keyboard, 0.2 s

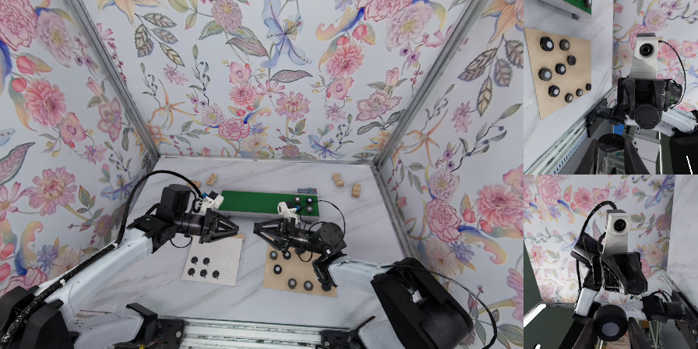R -9 568 285, -97 -14 19, -15 99 -4, 28. L -89 588 292, 94 35 2, 35 -94 1, 24. Camera 809, -1 76 65, 100 1 0

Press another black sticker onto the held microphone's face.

R> r1 x6 L> d3 r2 w1 k1 e1 l3 x3
